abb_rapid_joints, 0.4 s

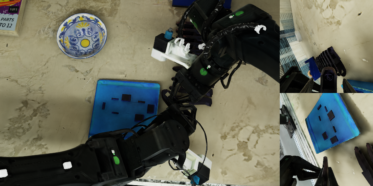R joints 31 107 77 -60 -40 -16, 236 -38 99, -34 56 -76, 59 -50 -63, 7. L joints -70 90 44 4 -23 82, 197 -55 95, 59 -51 -63, -34 55 -77, 48. Camera 3 2 860, 31 4 -95, 1 -100 -4
T_ROB_R: MoveAbsJ [31.2,106.6,76.8,-60.2,-40.0,-15.6], vmax, fine, tool0;
T_ROB_R: g_MoveTo 7.0;
T_ROB_L: MoveAbsJ [-70.4,89.9,44.2,3.8,-23.1,82.4], vmax, fine, tool0;
T_ROB_L: g_MoveTo 47.5;

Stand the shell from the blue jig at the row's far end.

T_ROB_R: MoveAbsJ [31.0,106.6,76.9,-60.3,-39.7,-15.6], vmax, fine, tool0;
T_ROB_R: g_MoveTo 0.0;
T_ROB_L: MoveAbsJ [-70.6,89.5,43.9,3.9,-23.2,83.0], vmax, fine, tool0;
T_ROB_L: g_MoveTo 48.4;
